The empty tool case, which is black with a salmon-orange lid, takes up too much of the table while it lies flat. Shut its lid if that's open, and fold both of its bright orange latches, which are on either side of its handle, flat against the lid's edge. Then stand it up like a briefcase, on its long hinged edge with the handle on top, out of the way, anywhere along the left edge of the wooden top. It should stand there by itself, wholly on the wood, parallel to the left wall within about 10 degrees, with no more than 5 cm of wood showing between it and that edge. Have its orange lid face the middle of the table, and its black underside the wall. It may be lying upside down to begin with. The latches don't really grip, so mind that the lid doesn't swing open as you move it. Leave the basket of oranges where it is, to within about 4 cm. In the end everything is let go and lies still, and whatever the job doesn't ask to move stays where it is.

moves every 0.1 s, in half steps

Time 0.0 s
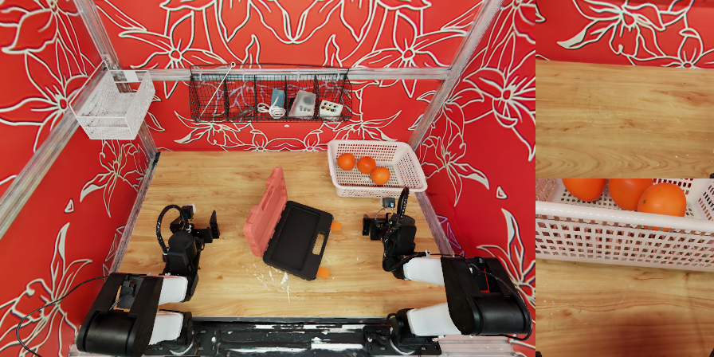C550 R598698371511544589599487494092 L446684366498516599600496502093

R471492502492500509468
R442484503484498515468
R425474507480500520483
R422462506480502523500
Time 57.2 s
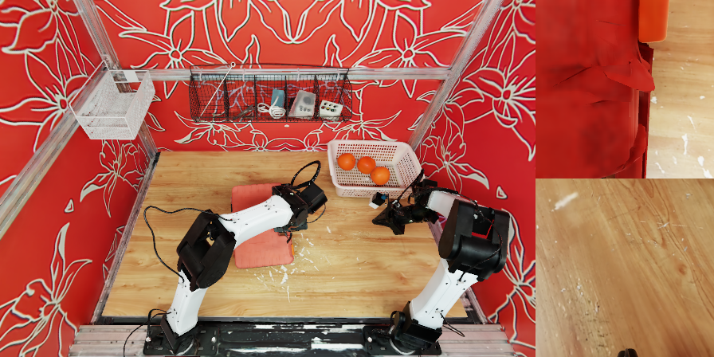C550 R595706369442577524540501592000 L516695363494590543599502511012

L421408562554462499490
L431418552548468501490
L422414553551466502490
L418410554556464501490
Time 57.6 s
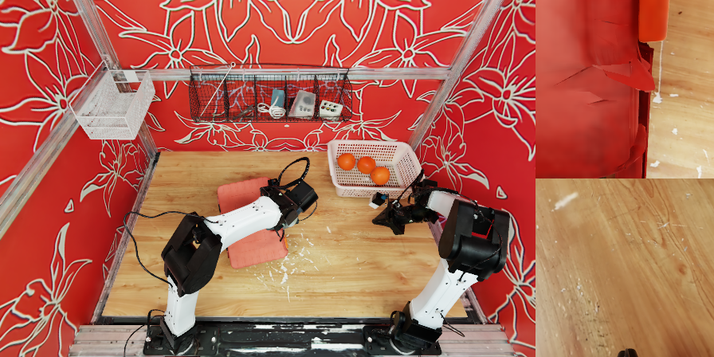C550 R595706369442577524540501592000 L508691366489584553597497524012

L429418549548468501490
L420410550551464502490
L417406553556462501490
L428416544550468503490
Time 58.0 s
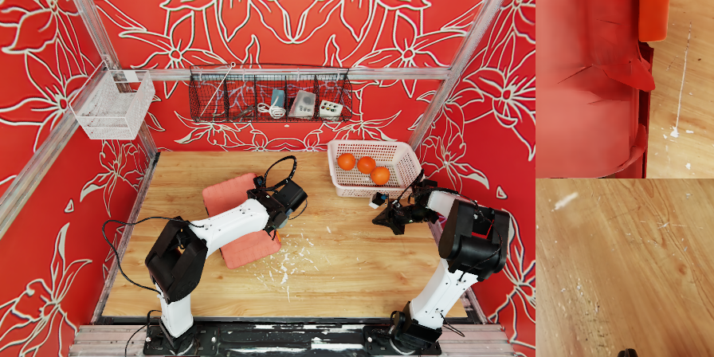C550 R595706369442577524540501592000 L498686369484577561593491536012

L418412544552464503490
L412406546557460502490
L426416541550466503490
L417410540552462503490
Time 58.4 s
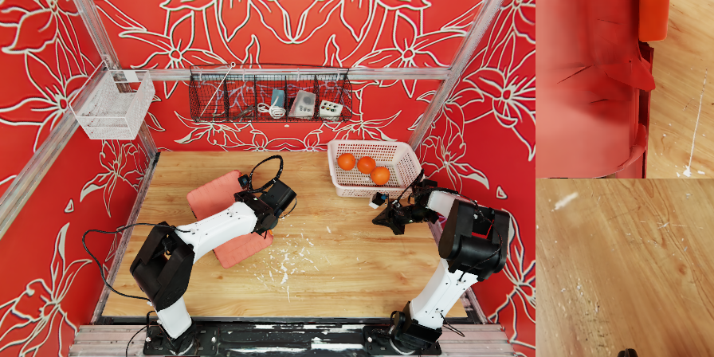C550 R595706369442577524540501592000 L489682371477569568587484546012

L412404539555460504490
L425414534549466506490
L414408532551462504490
L408404531555458504490
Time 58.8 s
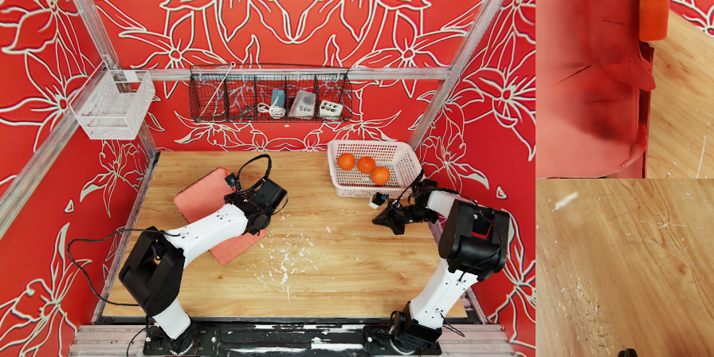C550 R595706369442577524540501592000 L481678374470561573581475553012

L396402528560452503490
L388398527562448503490
L388396524564446502490
L392398519564446502490
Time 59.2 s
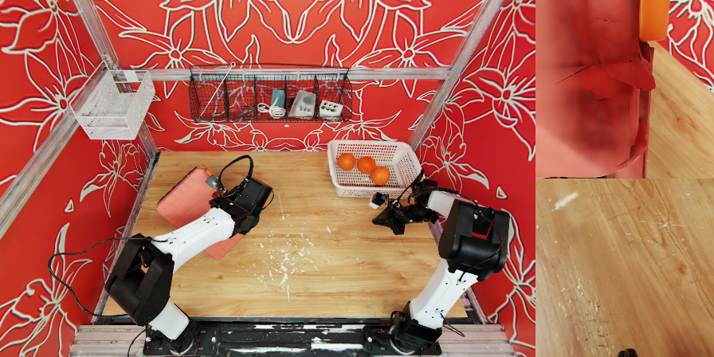C550 R595706369442577524540501592000 L467673376458549576569463562012

L392400513563446500490
L393402511563444500490
L392404506562444499490
L393408501562444499490
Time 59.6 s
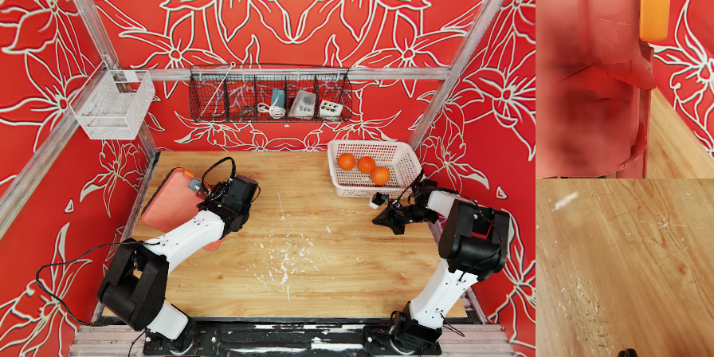C550 R595706369442577524540501592000 L454668378444536575555449566012

L394412495562444499490
L396416491562444499490
L399420489562442496490
L401424485562442496490
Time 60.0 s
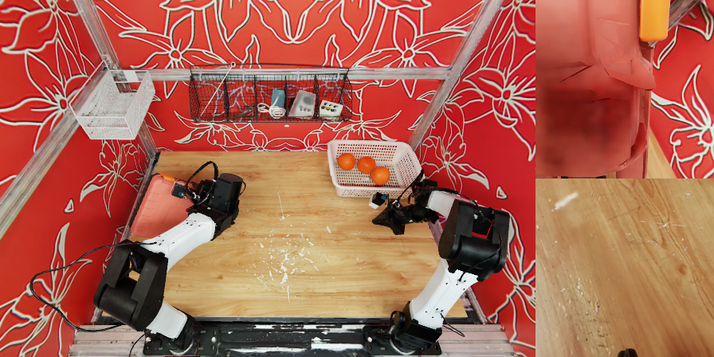C550 R595706369442577524540501592000 L440664378430523567540435565012

L401432482561444494490
L402444479559444495490
L403458478556444495490
L408466477556446495490
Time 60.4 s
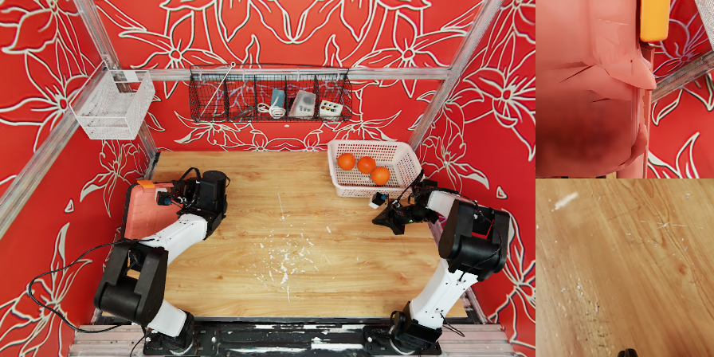C550 R595706369442577524540501592000 L426661377417513554525421557012

L409474476555448494490
L411478475555448494490
L410482473558448494490
L411488472559450495490
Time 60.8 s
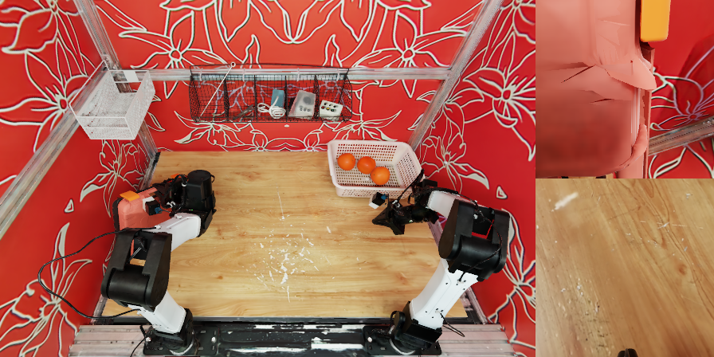C550 R595706369442577524540501592000 L412663375407506536511411545012

L414494469558452497490
L413496468559454495490
L422496469558458497490
L432496473554464499490
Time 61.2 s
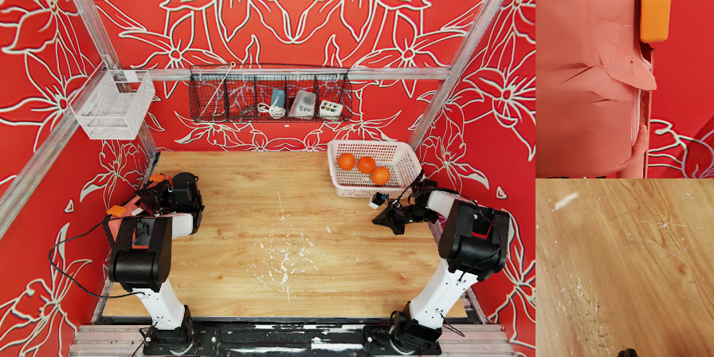C550 R595706369442577524540501592000 L400666371402503519503405531012

L444496479548470501490
L463488488541478502490
L471486492537482502490
L475486494534486502490
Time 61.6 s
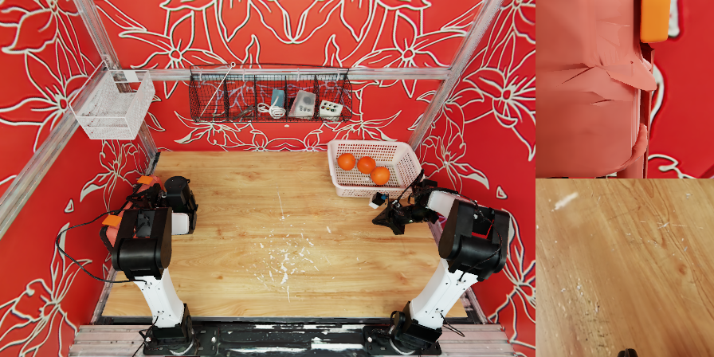C550 R595706369442577524540501592000 L393670368400501507500402519012

L476490498531488502490
L476488498527488502490
L480488500528490501490
L480488503527492502490
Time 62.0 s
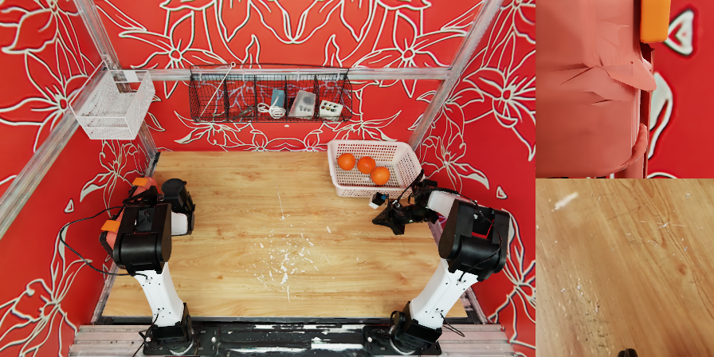C550 R595706369442577524540501592000 L390671366400500501500401513012

L481490504524492502490
L481492504524492502490
L486488508521494502490
L489486508518496501490
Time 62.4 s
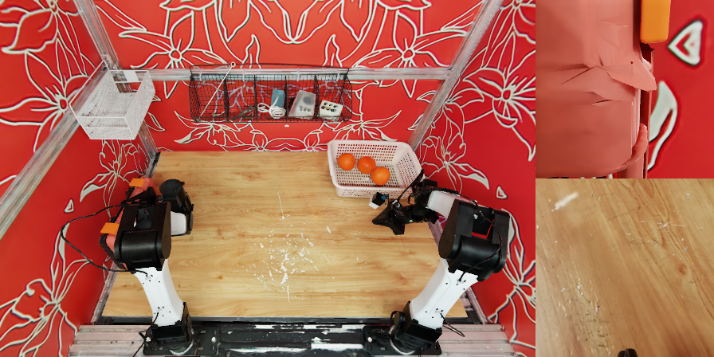C550 R595706369442577524540501592000 L388672365400500499499400509012

L492484509517498502490
L493484510516498501490
L493482510514498502490
L493482510514498502490
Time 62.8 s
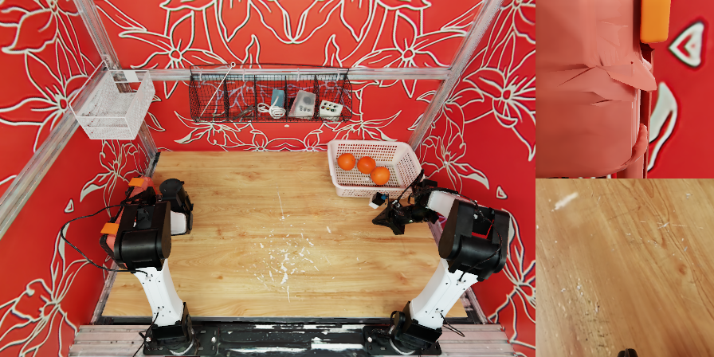C550 R595706369442577524540501592000 L388672365400500498499400508012

L493484508512500503490
L496490505508500501490
L498494501
L500494503
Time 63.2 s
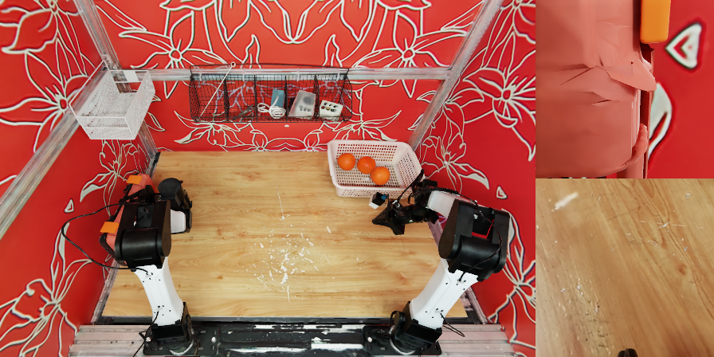C550 R595706369442577524540501592000 L387671366400500497500400503012

L500496503
L500496503
hold
hold
hold
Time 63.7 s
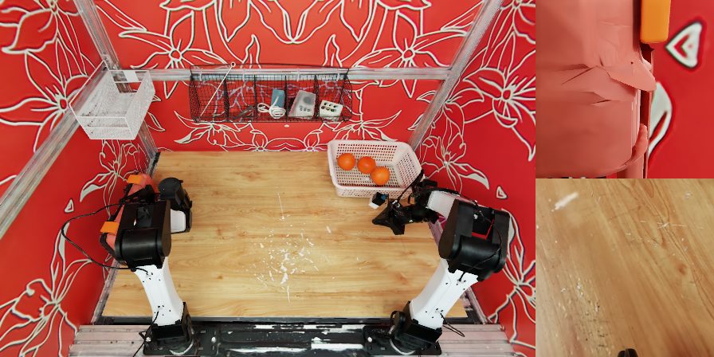C550 R595706369442577524540501592000 L387671366400500497500400503012

hold
L500496500
L500494500
L500494500
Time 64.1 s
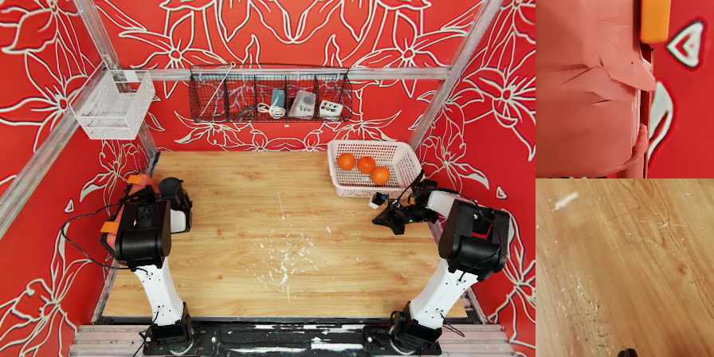C550 R595706369442577524540501592000 L387671366400500497500400504012

L500500500
L500506500
L500508500
L500514500
L500520500
L500520500
L500526500
L500532500
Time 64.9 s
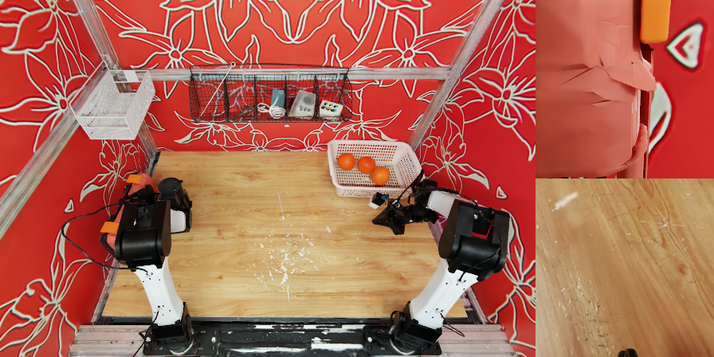C550 R595706369442577524540501592000 L387671367400500497500400501012

L500536500
L502538499
L500538497
L500540497
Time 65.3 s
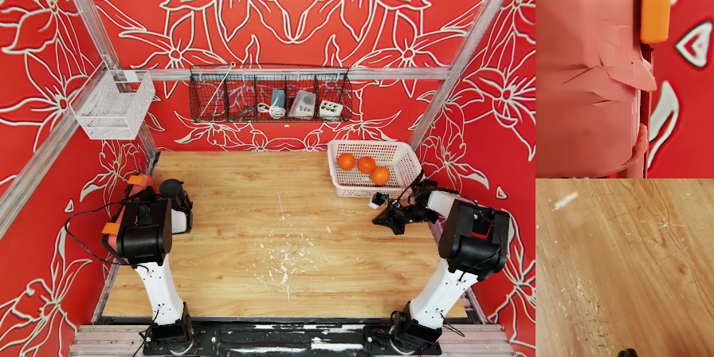C550 R595706369442577524540501592000 L387673367400500497500400501012

L500540497
L502542496
L501536494
L501532494
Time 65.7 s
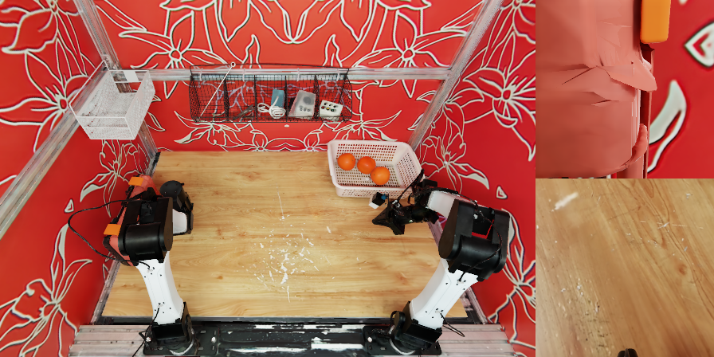C550 R595706369442577524540501592000 L387675367400500497500400500012

L501530494
L501530494
L501530494
L501530494
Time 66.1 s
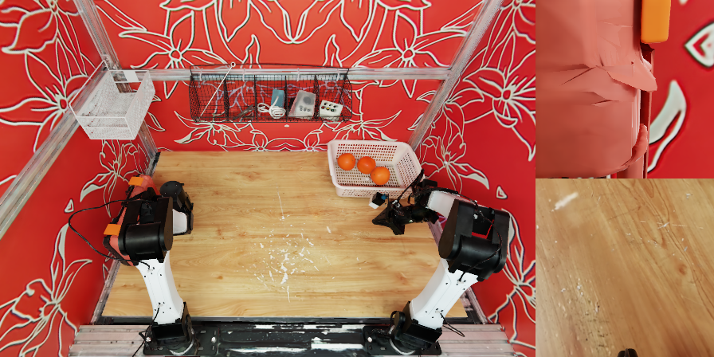C550 R595706369442577524540501592000 L387675367400500497500400500012

L500500500500500500490
hold
hold
hold
L500498500500500500516
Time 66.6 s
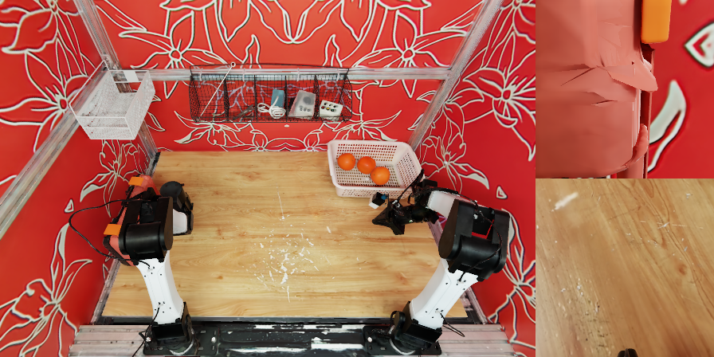C550 R595706369442577524540501592000 L387675367400500497500400500013

L500496500500500500516
L510496500500504500513
L519500498494506499500
L527502500492508499500
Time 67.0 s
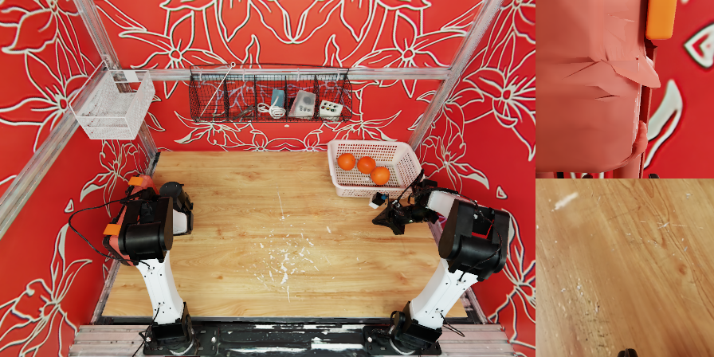C550 R595706369442577524540501592000 L387674367400499499501400495027

L532504496490508500500
L537506500489510498500
L539508498487512500500
L546506498486514498500
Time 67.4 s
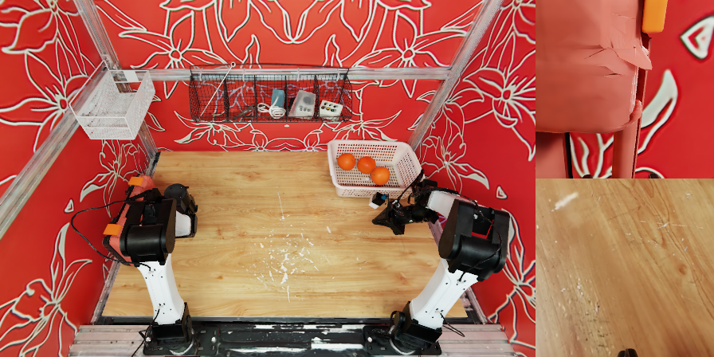C550 R595706369442577524540501592000 L392674368400499505501400494027

L552506499487516500500
L542506499487512500500
L536510498486510501500
L532510496486508501500
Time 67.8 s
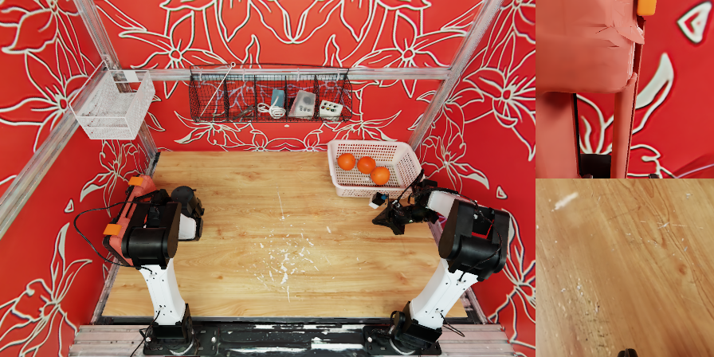C550 R595706369442577524540501592000 L398674368401499512500400493027

L534508495486508501500
L532506496483508500500
L526504495483506500500
L525504494484506502500
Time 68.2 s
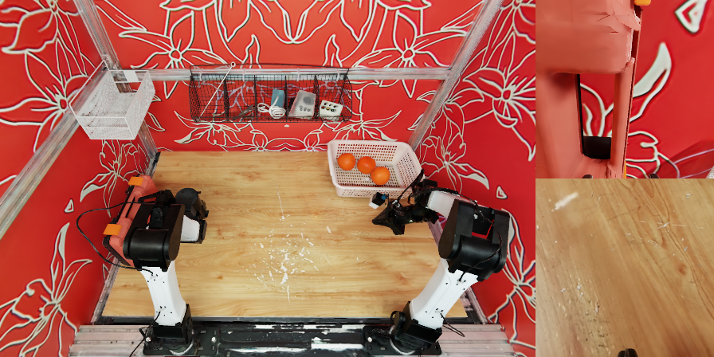C550 R595706369442577524540501592000 L402673369401499516500400492027

L526510495484506502500
L526512495483506500500
L519514496483504500500
L514512495483502500500
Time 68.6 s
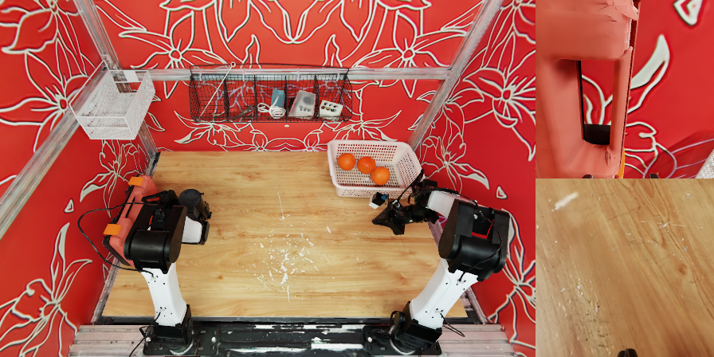C550 R595706369442577524540501592000 L404673369402499519500400492027

L508512494483500500500
L508512494481500502500
L508512494482500503500
L508512494484500502500
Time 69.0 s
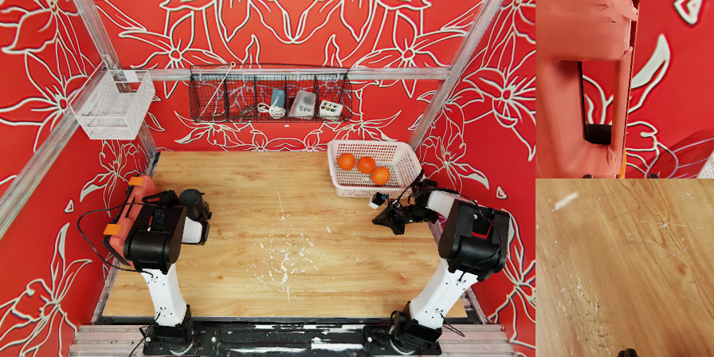C550 R595706369442577524540501592000 L405673369402499519500400494027

L508510494486500501500
L504512495488500501500
L501508494491498502500
L499502496
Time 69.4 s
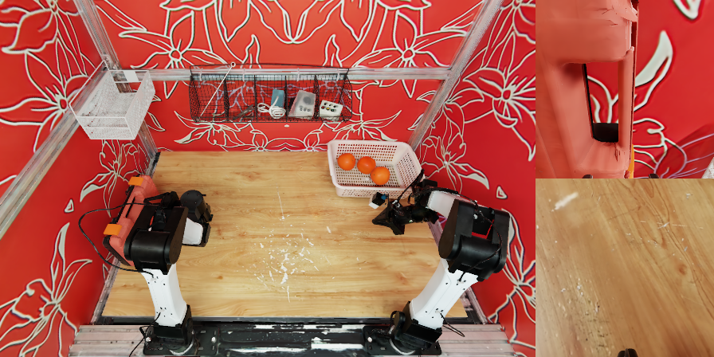C550 R595706369442577524540501592000 L405674368402499520501400499027

hold
hold
hold
L501504502
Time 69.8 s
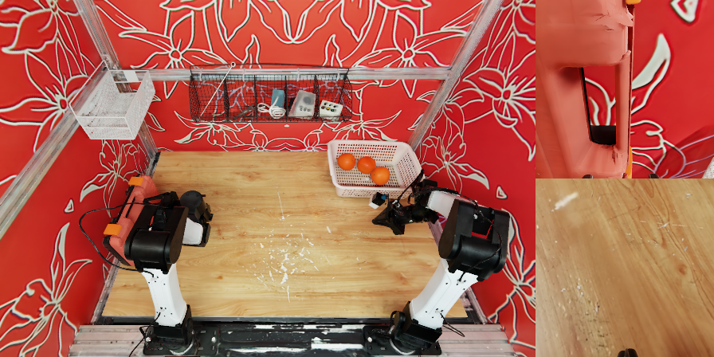C550 R595706369442577524540501592000 L405674368402499519501400499027

hold
hold
hold
hold
